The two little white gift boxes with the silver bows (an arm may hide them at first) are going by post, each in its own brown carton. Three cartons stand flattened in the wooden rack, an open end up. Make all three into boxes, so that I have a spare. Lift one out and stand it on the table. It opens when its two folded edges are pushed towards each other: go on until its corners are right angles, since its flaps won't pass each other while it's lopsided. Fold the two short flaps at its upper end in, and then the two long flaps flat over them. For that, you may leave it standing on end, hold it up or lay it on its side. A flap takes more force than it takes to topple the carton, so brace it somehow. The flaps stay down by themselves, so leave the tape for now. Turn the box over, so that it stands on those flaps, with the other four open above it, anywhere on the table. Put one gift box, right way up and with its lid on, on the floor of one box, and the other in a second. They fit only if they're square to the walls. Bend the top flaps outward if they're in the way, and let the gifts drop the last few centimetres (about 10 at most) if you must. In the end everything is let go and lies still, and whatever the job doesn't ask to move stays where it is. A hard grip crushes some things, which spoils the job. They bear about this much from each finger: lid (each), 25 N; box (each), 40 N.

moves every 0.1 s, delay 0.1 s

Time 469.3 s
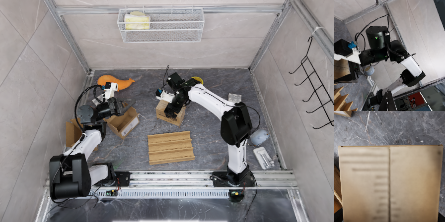C559 R504705375470594512542502591094 L465657357594487532502409459000

R496495505503500503500
R498494503502500502495
R499494502502500501495
R499494501502500501492
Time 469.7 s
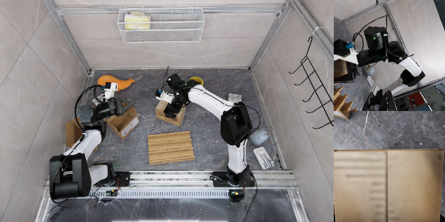C559 R503705376468594514542501591090 L465657357594487532502409459000

R499494501501500501492
R499483501501500501492
R499471500501500502492
R495459506501507510495
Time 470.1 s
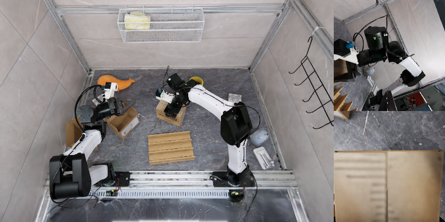C559 R503703376468594514542501591086 L465657357594487532502409459000

R492452511500513517495
R489458513498519525506
R483463517498522532500
R480467516497522536500
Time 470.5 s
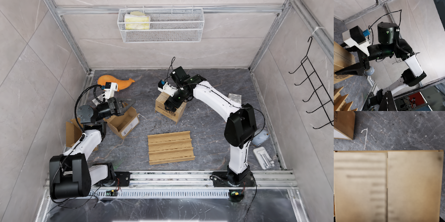C559 R503691380455587522557509582086 L465657357594487532502409459000

R479469515495521539500
R480463516495519541500
R481456515495518544500
R485447510495514546500
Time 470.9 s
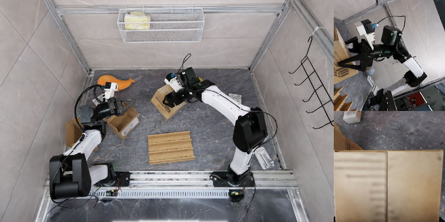C559 R502687383435570529567535565086 L465657357594487532502409459000

R488441505495511547500
R493437497495507548500
R497435491494503548500
R505434478493498547500
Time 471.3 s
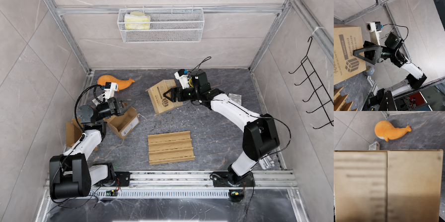C559 R503677382417543535555567550086 L465657357594487532502409459000

R510432468493493547500
R516436456494488543500 L511500501
R518439448495484539500 L522499503
R515448453498484531500 L528499505
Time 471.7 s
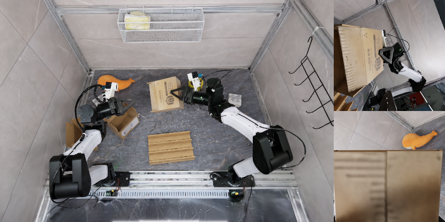C559 R510665372405510531522589540086 L468657356595487529501409458000

R511457460500486523500 L526499508
R505468474503490515500 L514501509499495500500
R502478485504493509500 L505501509499495500500
R500485493504496505500 L500502507499495500500
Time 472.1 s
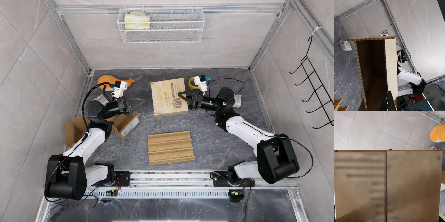C559 R513657363402493520501592538086 L475656357595487529501409458000

R500491497504498503500 L500500504499497500500
R500495498503499502500 L500500503
R500496499504499501500
R500498500
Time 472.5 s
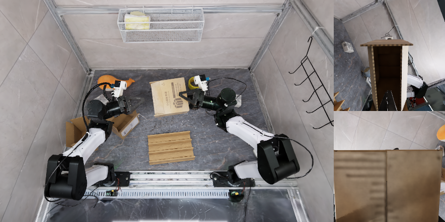C559 R513655362402490519498592540086 L475657358594488531502409458000

hold
hold
R499502501 L500499499
R499502502
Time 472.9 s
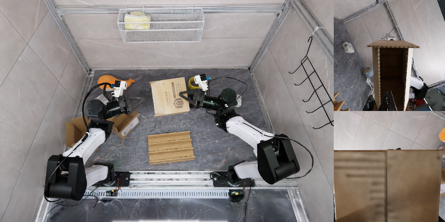C559 R513654362402489518498591542086 L475657358594488532502409459000

R499502502
R499502502
hold
hold
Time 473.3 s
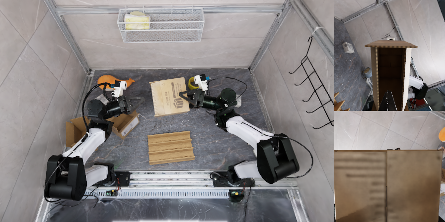C559 R513654362402490518498591542086 L475657358594488532502409459000

hold
hold
L507498500
L515497501
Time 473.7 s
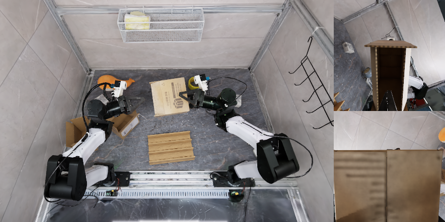C559 R513655362402490518498591542086 L475657358594488531502409459000

L524496503500501501500
L528497506
L530501510
L530506514497497501500
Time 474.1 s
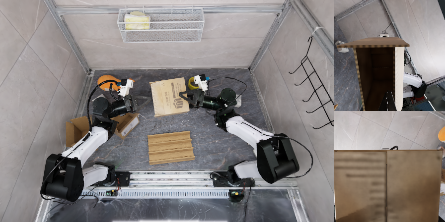C559 R513655362402490518498591542086 L485653356595486526500411455000

L529509516496496501500
L527508516497496501500
L522505513498496501500
L517504512498496501500
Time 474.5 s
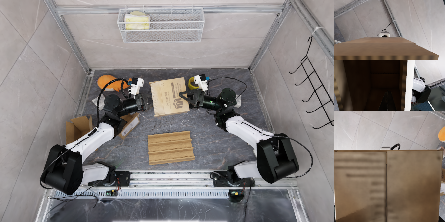C559 R513655362402490518498591542086 L495654359596487527500410457000

L509504510499496501522
L505505508499497501522
L502505507499498501540
L502505505498499501540
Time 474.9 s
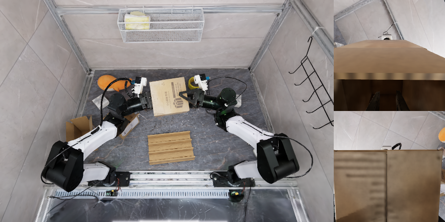C559 R513654362402490518498591542086 L497654360595487529501410457035

L502505505498499501540
L502505504498499501524
R500503500 L501501501500500500511
R500503500 L501500501500500500508
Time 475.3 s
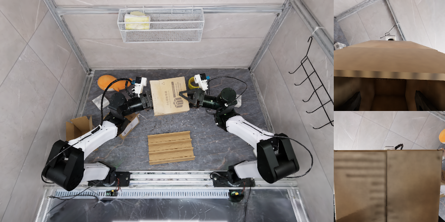C559 R513654362402489518498590543086 L497655361595489530503409458070

R500503500 L501500501500500500508
R500503500 L501500501500500500508
R500503500498500500514 L500500500500500500508
R501503500498500500510 L500500500500500500508
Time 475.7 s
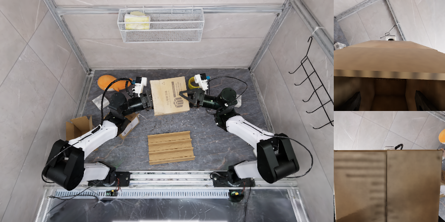C559 R513654363402489518498590543087 L497655361595489530503409458070

R500503500499500500507 L500500500500500500508
R500503499 L499500500500500500508
R500503499 L499499500500500500508
R501502500 L499499500501500500508
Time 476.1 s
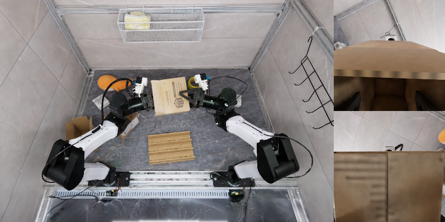C559 R513654363402489518498591542094 L498655361595489530503409459070

R512501501 L499499500501500500508
R523499503 L499499500500500500508
R537499514500503499500 L487500499500500500508
R545497523500505498500 L475501496501500501508
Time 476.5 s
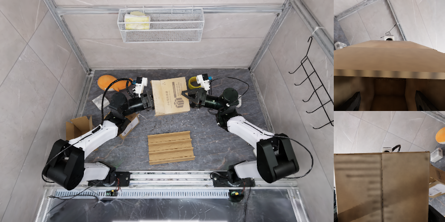C559 R517655364403490520499591541094 L497656361595490530503409459070

R539499543498512495500 L478509498503504511507
R528499559496516493500 L488519497503508522507
R523502571496520490500 L505532500502512533507
R526508577496524487500 L512540502501513539507
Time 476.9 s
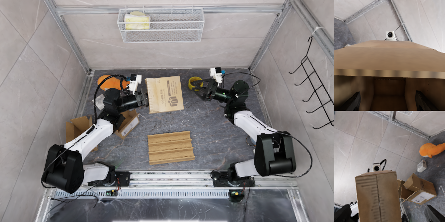C559 R530655379406495535508593537094 L491655364595498531513412454071

R536520577494527483500 L514554504499513543507
R543527574492527480500 L514567501496513546507
R549533567490526475500 L510570499496512548507
R554537562489525472500 L506565497497511548507
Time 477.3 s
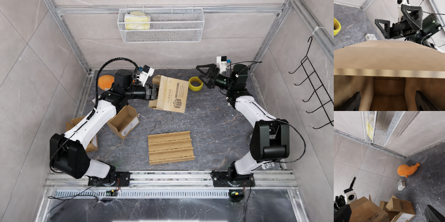C559 R542660406421513560533591523094 L499664371590538520542428445071

R559543550486522468500 L503559497498511548507
R563549540483520466500 L501556497499510548507
R567552526480516464500 L499555499499510548507
R568553515478512463500 L496554499499509548507
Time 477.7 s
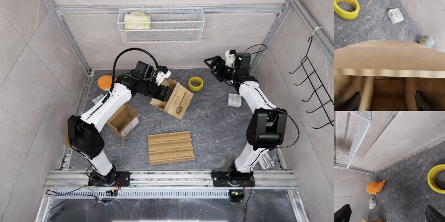C559 R560671423446543572562579499094 L505675374568572515562454436071

R568551500475507463500 L494552501499509548507
R567549488473504463500 L492549501499508549507
R565545475470499465500 L489551499499507544507
R564541466468496466500 L485555496498506539507
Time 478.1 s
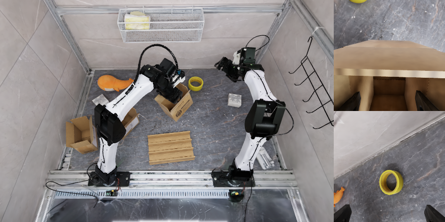C559 R578682426470570565581554479094 L510685379540591515568482429071

R561536457466492469500 L478554490496503529507
R559533448464490471500 L479547492496501519507
R549538448467489476500 L482539493496499511507
R541545451470489480500 L489534495497499506507
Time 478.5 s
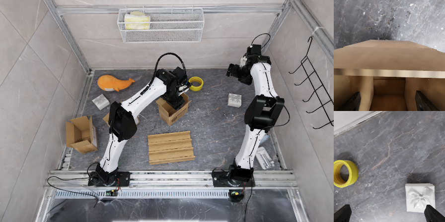C559 R597692418493591541594520471094 L508700378516598512567498426071

R524543464478491487500 L493525496499499503507
R513540477485493492500 L495520497500499501507
R505526487492495497500 L495515496500499501507
R503513495497497498500 L495511496500499501507
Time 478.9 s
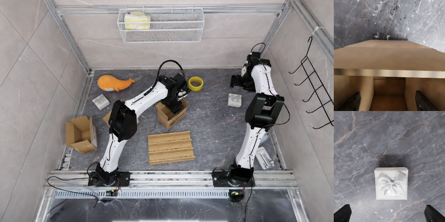C559 R604705408504598519597501476094 L507710378513599511567499426071

R502504500 L495507495499499501507
L494506495499499501507
L494507495498499501495
R500501498 L495507495498499502495
